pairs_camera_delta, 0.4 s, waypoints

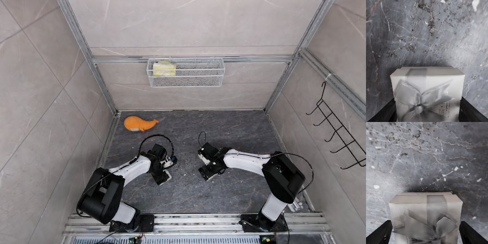R 147 277 900, -10 52 85, 83 -42 35, 89. L -118 292 886, 16 55 82, 54 64 -54, 72. Camera 901, 0 -64 -76

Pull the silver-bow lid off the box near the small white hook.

R: position x=-3 y=-30 z=-36 rotation rx=+2.4 ry=-2.7 rz=+0.4 grip=+1 | L: position x=+6 y=-26 z=-24 rotation rx=-5.8 ry=+1.2 rz=-7.2 grip=-3
